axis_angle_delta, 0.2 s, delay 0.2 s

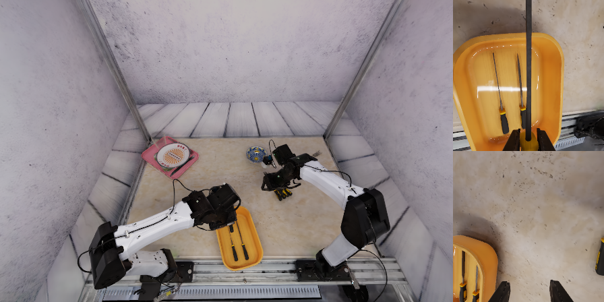R 306 -115 133, 12 39 -91, 36 -87 -33, 32. L 153 55 151, 18 -36 -92, 16 -91 39, 13. Camera -133 60 888, 66 1 -75, -1 -100 -1

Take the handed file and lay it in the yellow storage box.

right position: 1.2 -7.6 -2.1; rotation: -0.89 -0.34 0.31 15.4; gripper: 3.2
left position: -3.5 -2.2 -1.6; rotation: 0.96 0.17 0.23 16.8; gripper: 0.0
